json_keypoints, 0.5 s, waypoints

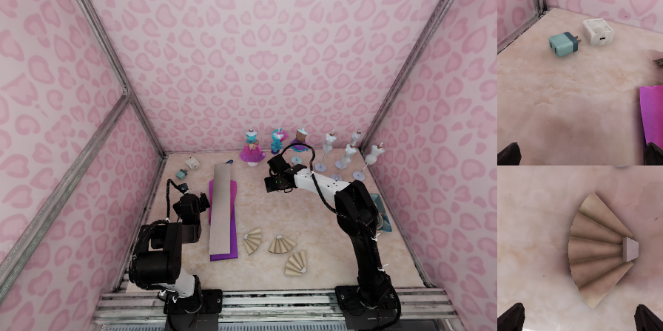R 459 -35 57, 46 10 -88, 20 -98 -1, 84. L 385 358 74, 84 26 -47, 34 -94 8, 93. Camera -105 90 878, 64 1 -77, -2 -100 -2
{"right": {"points": [403.2, -46.5, 163.2, 448.4, 16.2, 57.8, 469.0, -85.2, 57.1]}, "left": {"points": [283.9, 326.3, 129.7, 404.4, 305.0, 78.2, 366.2, 411.2, 69.4]}}

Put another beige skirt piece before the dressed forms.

{"right": {"points": [237.4, 68.1, 185.5, 284.3, 113.1, 70.8, 259.4, 6.8, 70.8]}, "left": {"points": [283.9, 326.3, 129.6, 404.3, 305.0, 78.1, 366.2, 411.2, 69.5]}}
